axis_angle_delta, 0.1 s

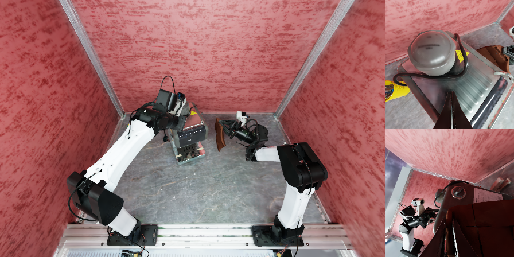R 450 -88 236, 49 86 15, 30 0 -95, 10. L 408 114 288, 62 -28 -73, -42 -91 0, 0. Camera -53 59 798, 64 0 -77, 0 -100 1

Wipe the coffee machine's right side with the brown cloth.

right position: 1.8 3.0 0.7; rotation: 0.52 -0.74 0.43 3.3; gripper: 0.0
left position: -1.0 0.5 -2.7; rotation: 0.40 0.92 0.06 5.7
